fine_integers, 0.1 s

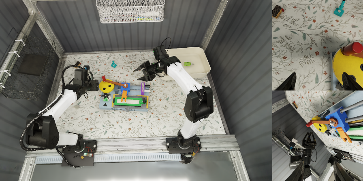R 349 -50 228, 12 81 -58, -62 -40 -68, 51. L 362 244 134, 66 -4 -75, -7 -100 -1, 74. Camera -182 -48 959, 50 1 -86, -3 -100 -3
34924,-4991,22836,-20516,7868,2520,5135,36209,24401,13393,29239,-987,10955,7375

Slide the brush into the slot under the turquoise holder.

33976,-2991,23595,-19905,8041,3799,5100,39150,26222,12951,28315,-1721,12352,7446
